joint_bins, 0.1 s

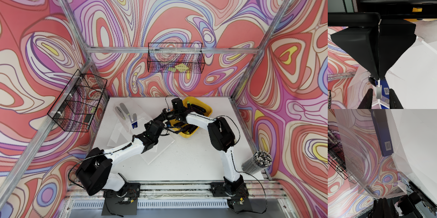R joints 34 128 95 1 -60 90, 380 125 160, -12 96 -27, -44 -29 -85, 1. L joints -42 80 45 -2 -42 50, 348 145 166, 88 10 -46, -42 -29 -86, 21. Camera -137 73 892, 64 -1 -77, -1 -100 0

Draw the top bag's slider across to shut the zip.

128 128 128 128 128 128 0 128 128 128 128 128 128 62
